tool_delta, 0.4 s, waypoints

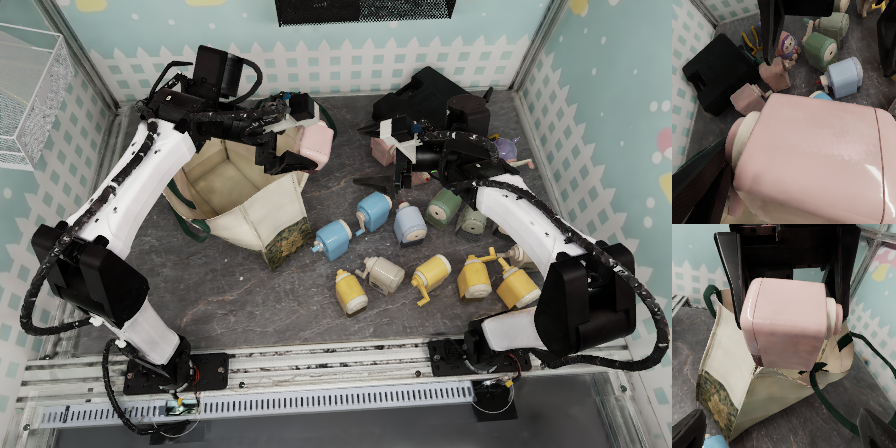R 50 590 469, -98 15 12, 8 -25 97, 91. L -42 564 478, 87 48 13, -1 27 -96, 79. Camera 873, 0 87 49, 100 0 0

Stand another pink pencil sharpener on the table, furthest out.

R498497522495509502499 L502501498501500501459
